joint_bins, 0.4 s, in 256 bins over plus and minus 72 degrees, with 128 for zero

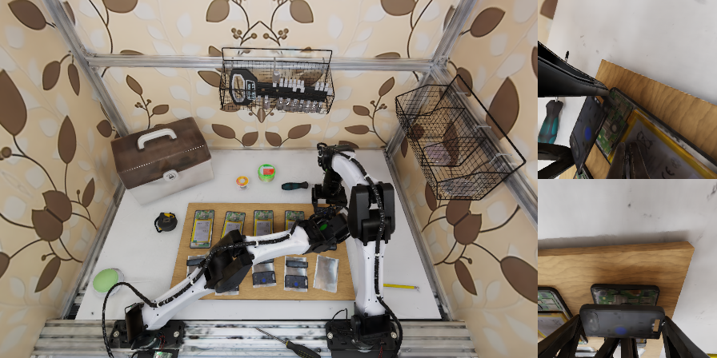R joints 8 132 112 -82 -2 13, 391 -243 56, -21 2 -98, -9 -100 0, 72. L joints -65 152 130 -30 -31 18, 342 -239 36, 68 -26 -69, -72 -38 -57, 2. Camera -123 -33 894, 61 0 -79, 0 -100 1

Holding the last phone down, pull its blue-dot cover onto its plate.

128 128 130 126 128 128 86 128 122 127 129 127 128 8
